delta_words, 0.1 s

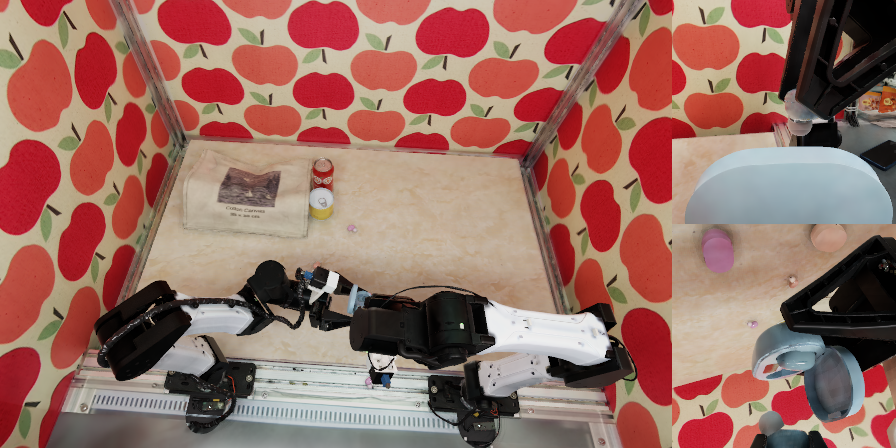R 87 694 269, -27 75 61, -95 -31 -4, 20. L 62 760 287, 97 -7 -22, -23 -4 -97, 58. Camera 974, 2 84 54, 100 -2 0

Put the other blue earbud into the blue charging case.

R right 5 up 9 away 8 tipaway 4 cw 2 tipleft 1 close 4 L right 3 up 2 away 3 tipaway 1 ccw 1 tipright 1 close 13
